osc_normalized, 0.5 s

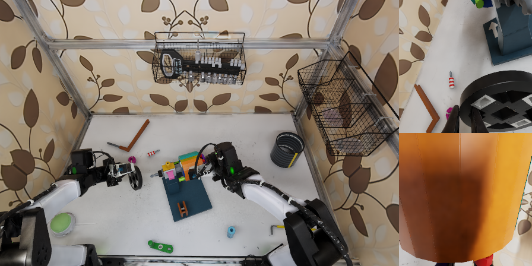R 358 -94 151, 68 41 -61, 59 20 78, 20. L 333 219 127, 54 -64 -54, -81 -23 -54, 12. Camera -112 -78 901, 63 3 -78, 2 -100 -2

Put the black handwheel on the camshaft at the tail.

[0.000, 0.000, 0.000, 0.000, 0.000, 0.000, 1.00, -0.165, -0.148, 0.182, -0.252, -0.376, -0.260, 1.00]
